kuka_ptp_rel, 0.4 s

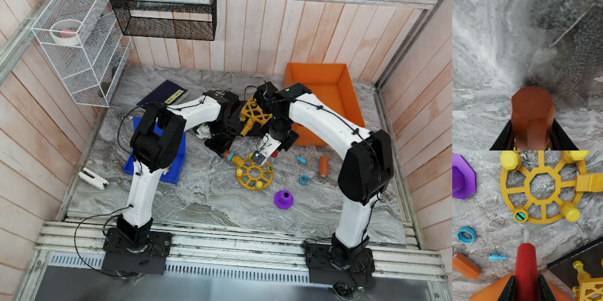R joints 37 109 97 -76 5 -107, 300 -101 136, 6 -5 -100, 60 80 0, 21. L joints -30 124 93 -59 11 -91, 337 69 25, -8 -15 -99, 86 -51 0, 30. Camera -186 33 894, 52 3 -85, 7 -100 1

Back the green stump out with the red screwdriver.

R: PTP_REL {A1 -0.01, A2 0.32, A3 0.34, A4 -0.23, A5 0.34, A6 0.03}
R: GRIP(0.0)
L: PTP_REL {A1 -0.06, A2 0.02, A3 0.06, A4 0.07, A5 -0.33, A6 0.21}
L: GRIP(0.0)
